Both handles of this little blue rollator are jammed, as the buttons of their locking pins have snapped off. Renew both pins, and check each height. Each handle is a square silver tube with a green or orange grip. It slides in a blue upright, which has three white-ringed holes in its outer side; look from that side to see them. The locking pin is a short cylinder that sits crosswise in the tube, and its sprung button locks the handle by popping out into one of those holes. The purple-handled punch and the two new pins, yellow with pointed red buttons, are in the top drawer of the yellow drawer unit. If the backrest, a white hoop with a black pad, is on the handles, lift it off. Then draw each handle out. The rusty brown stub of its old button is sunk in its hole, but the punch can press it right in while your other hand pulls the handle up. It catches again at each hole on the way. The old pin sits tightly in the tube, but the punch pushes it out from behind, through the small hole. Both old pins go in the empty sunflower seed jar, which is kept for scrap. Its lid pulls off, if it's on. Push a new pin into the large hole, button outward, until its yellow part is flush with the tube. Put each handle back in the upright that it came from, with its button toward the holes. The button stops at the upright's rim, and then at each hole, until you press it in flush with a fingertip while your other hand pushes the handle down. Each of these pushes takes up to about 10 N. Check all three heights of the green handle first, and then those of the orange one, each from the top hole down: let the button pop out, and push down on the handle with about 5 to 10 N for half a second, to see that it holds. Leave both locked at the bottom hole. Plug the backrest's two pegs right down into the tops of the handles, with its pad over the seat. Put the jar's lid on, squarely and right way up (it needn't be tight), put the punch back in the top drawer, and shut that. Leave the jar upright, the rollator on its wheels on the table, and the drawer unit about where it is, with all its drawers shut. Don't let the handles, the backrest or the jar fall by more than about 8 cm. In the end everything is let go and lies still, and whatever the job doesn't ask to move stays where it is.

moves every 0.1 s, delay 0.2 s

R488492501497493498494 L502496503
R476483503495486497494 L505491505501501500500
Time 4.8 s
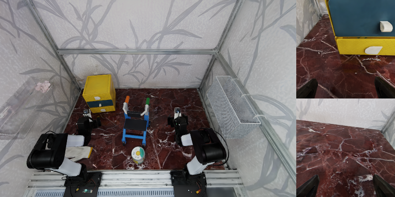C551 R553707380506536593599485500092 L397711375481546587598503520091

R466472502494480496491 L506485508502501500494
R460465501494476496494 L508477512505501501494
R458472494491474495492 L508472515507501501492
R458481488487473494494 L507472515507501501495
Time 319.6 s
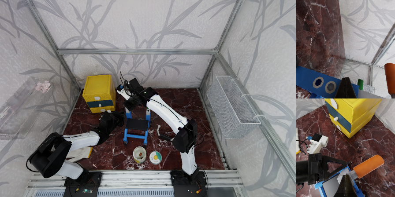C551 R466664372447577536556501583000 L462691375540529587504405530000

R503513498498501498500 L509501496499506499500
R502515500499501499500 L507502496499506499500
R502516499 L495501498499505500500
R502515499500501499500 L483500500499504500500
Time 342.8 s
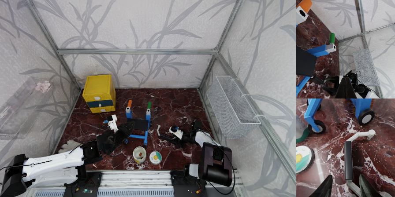C551 R538715338428565526540508591047 L481661338557514581534406492000

R492511509500501498493
R498508506500501498493
R502505507500502497485
R502504506500502497489
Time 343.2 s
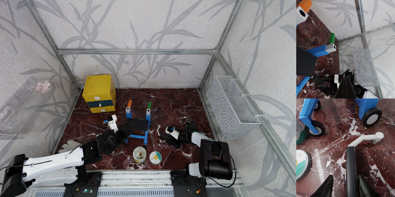C551 R534719339427564524539510592043 L481661338557514581534406492000

R502503506500502497495
R503504505500502497500
R502504505500501497500
R502503505
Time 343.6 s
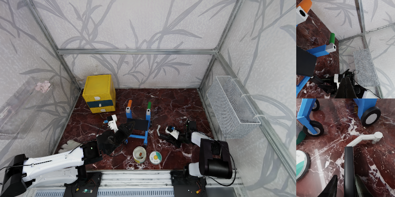C551 R534719339427564524539510591030 L481661338557514581534406492000

R502503504500501498491
R502502504501501499491
R501501503501500499489
R501500502500500500493
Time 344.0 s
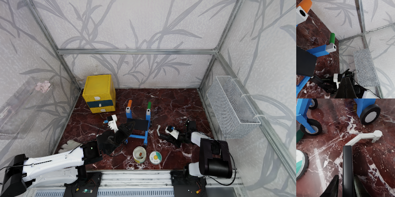C551 R534720340428565525540509591024 L481661338557514581534406492000

hold
hold
hold
hold
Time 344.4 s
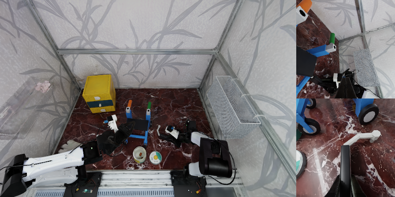C551 R534720340429566525540509591017 L481661338557514581534406492000

R500500498499500500492
R499500496498500500492
R499492495497500500492
R499484493496500500490
